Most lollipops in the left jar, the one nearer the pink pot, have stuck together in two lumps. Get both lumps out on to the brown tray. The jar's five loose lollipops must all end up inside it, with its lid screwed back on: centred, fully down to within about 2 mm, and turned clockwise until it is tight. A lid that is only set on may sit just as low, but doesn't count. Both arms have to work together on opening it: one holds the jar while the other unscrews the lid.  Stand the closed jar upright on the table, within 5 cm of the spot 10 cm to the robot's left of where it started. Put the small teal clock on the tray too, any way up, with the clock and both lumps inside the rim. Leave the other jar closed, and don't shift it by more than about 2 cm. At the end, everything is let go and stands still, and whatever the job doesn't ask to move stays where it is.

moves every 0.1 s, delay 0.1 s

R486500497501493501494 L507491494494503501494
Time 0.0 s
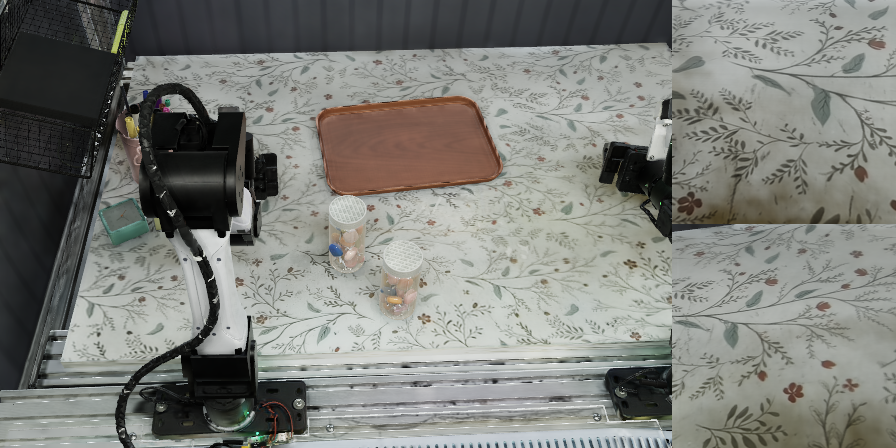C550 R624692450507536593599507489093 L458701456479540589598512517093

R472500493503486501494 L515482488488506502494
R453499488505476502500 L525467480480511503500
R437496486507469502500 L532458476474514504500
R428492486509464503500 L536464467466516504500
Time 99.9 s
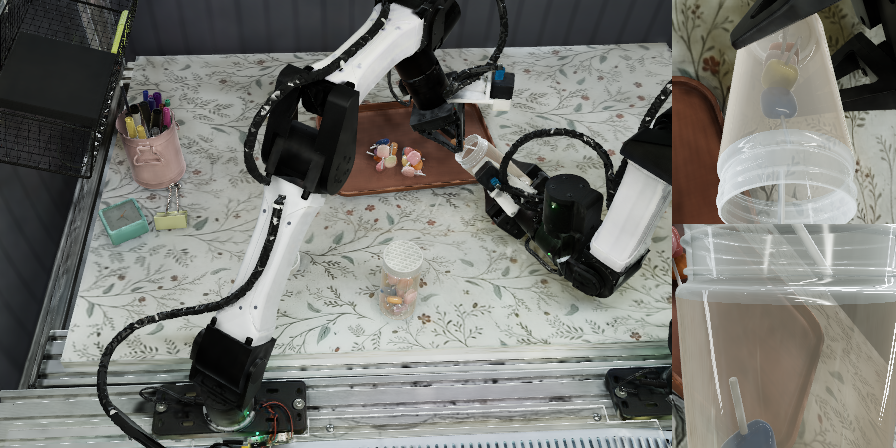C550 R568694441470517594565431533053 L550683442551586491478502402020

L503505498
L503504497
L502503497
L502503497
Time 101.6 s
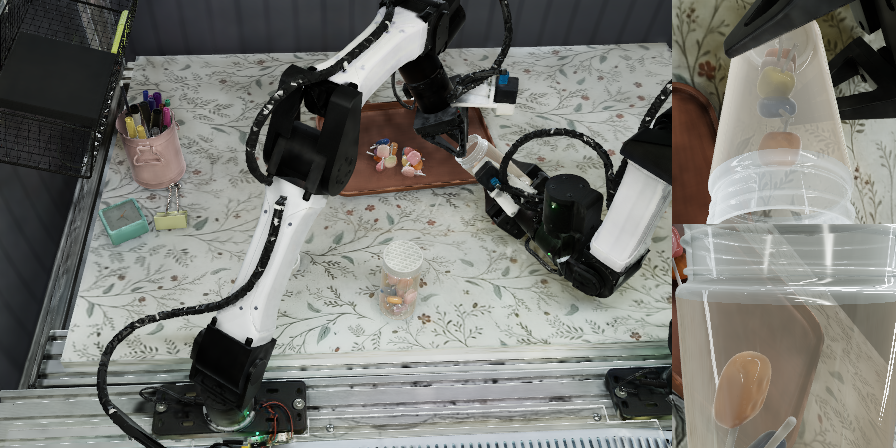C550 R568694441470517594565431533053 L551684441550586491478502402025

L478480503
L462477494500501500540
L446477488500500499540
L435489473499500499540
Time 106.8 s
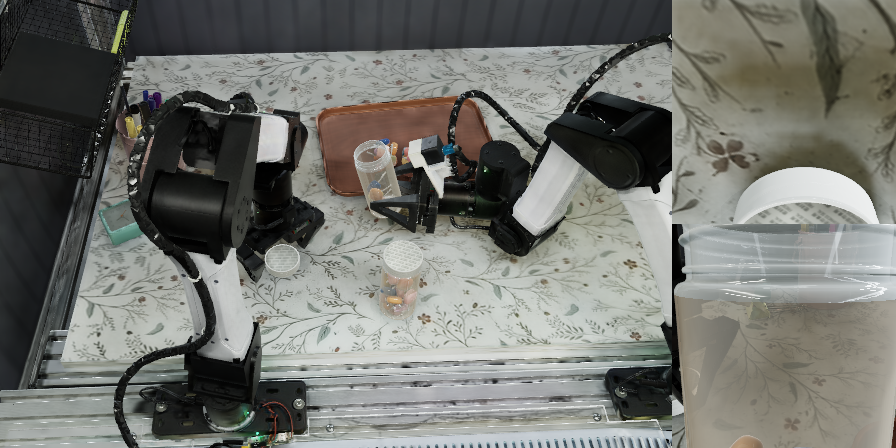C550 R518695434401501516516501599053 L479713410496600496574505567092

L503504507503500500500
L503502507
L503501506
L503500506
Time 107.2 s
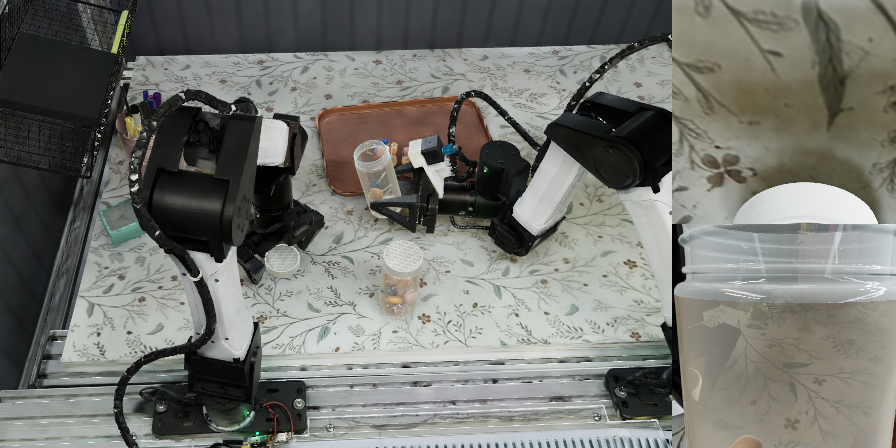C550 R518695434401501516516501599053 L479714411496600497573505568092

L503500506
L503499505
L502499505
L502499504
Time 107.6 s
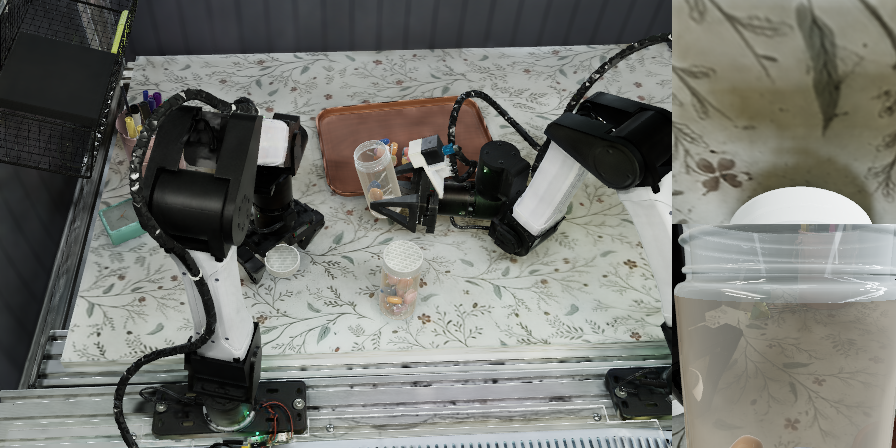C550 R518695434401501516516501599053 L479714411496600497573505568092

L502499503
L502499502
L501499502
hold
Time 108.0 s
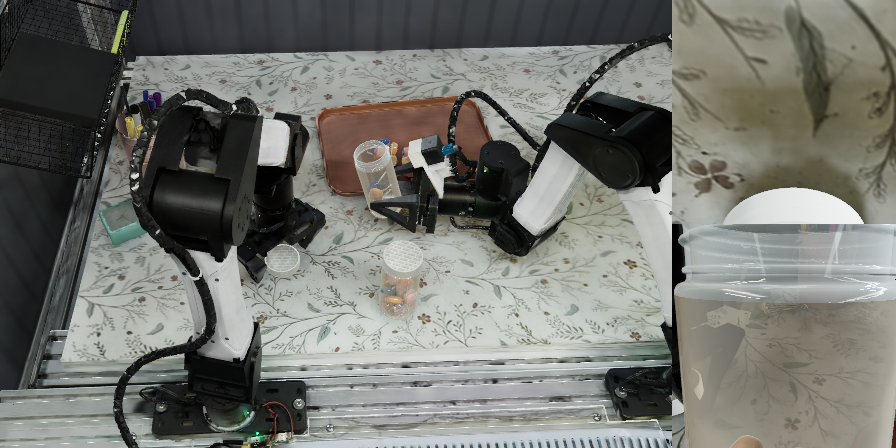C550 R518695434401501516516501599053 L479714412496600498573504568092

hold
hold
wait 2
L500500500500500500460
L500500500500500500460
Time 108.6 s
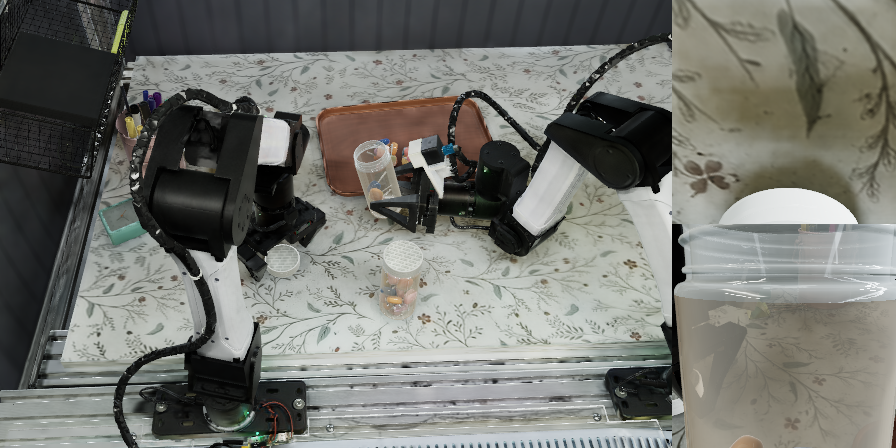C550 R518695434401501516516501599053 L479714412496600499573504568083

L500500499500500500460
L500500499500501500460
L500500500500501500460
L500500499500500500460
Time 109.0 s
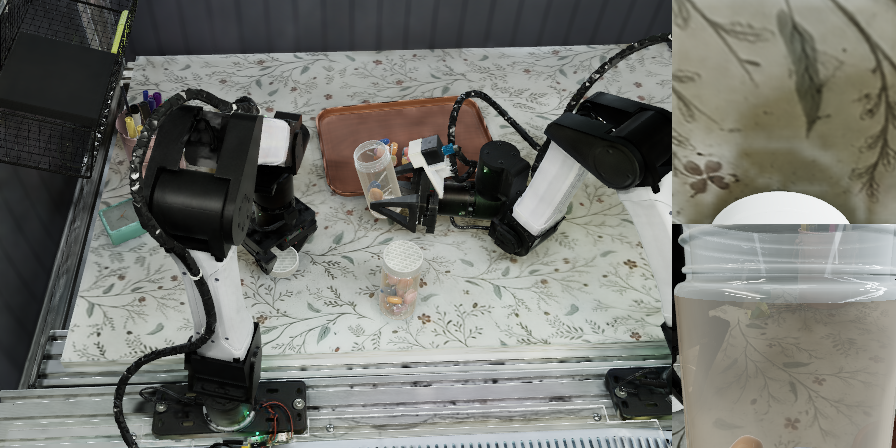C550 R518695434401501516516501599053 L479714412496600499573504568055

L500486500500500500460
L500472500
L505453502500499498490
L509440502500498496490
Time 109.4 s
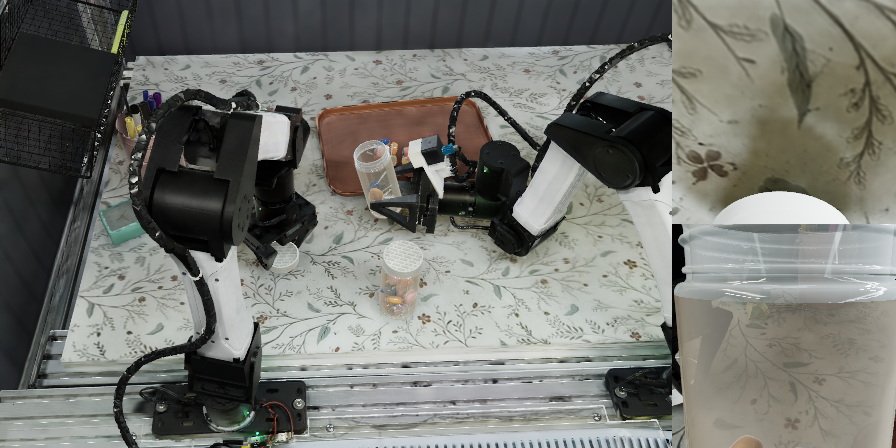C550 R518695434401501516516501599053 L480710413496600499573503568055

L519437504497495492490
L528440503494492488490
L536445503491490485490
L540451502489489483490
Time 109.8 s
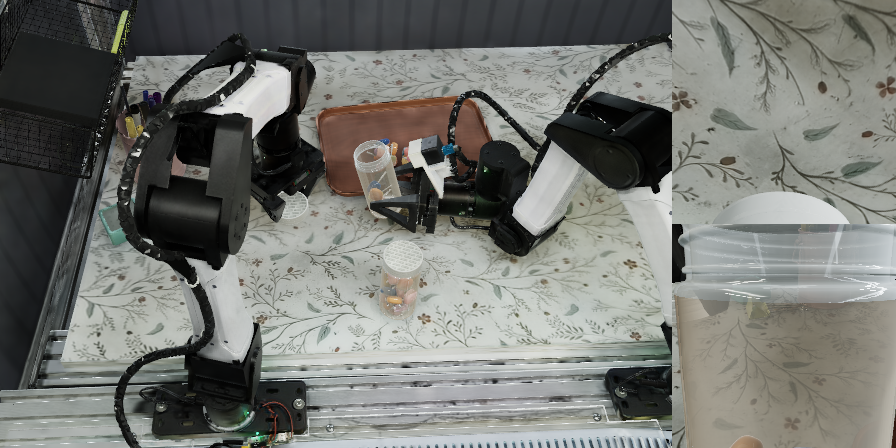C550 R518695434401501516516501599053 L485690421503600505571495571055

L543457504488488484490
L545459506488488484490
L545471508489491488490
L542483509490493491490
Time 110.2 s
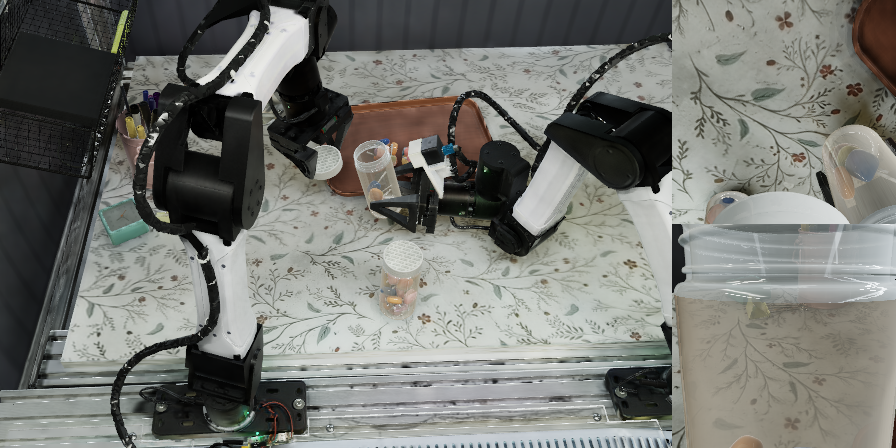C550 R518695434401501516516501599053 L498675429516599502563488577055

L535493506491495494490
L530502504492496496490
L524506503494497497490
L518506501495498497490
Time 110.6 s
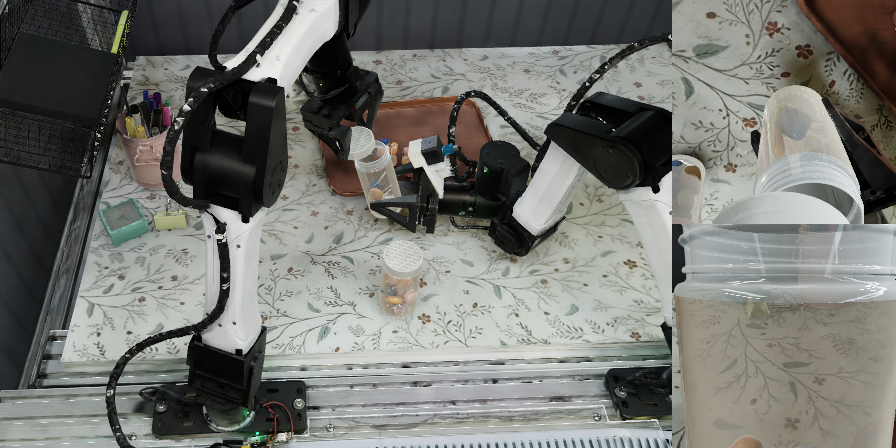C550 R518695434401501516516501599053 L509672434521598498560489580055

L513509499496498497490
L510510498497498497490
L509511498498499497490
L508511496498499497490
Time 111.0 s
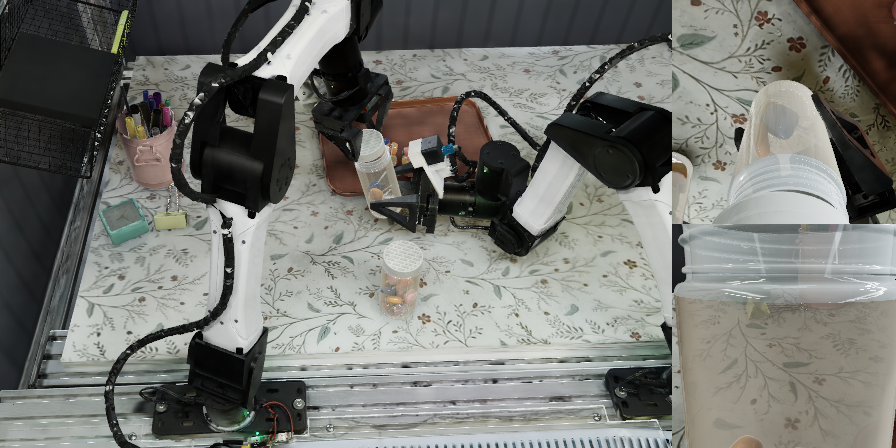C550 R518695434401501516516501599053 L512675434521598497559490580055

L507510496498499497490
L506510497498499497490
R500498500 L505510496498499498490
R500498500 L505508495
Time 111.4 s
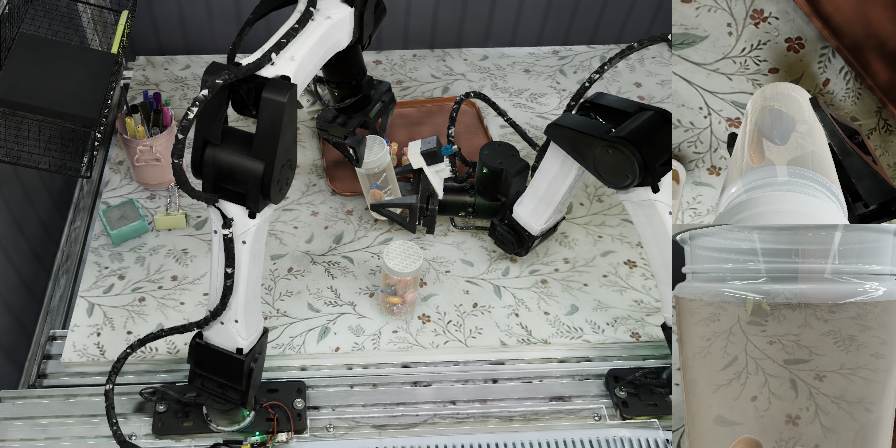C550 R518696434401502516516501599053 L513678434521598497558490581055

R500498500 L505507496
R500498500 L504507495
R500498500 L504505495
R500497500 L504504495
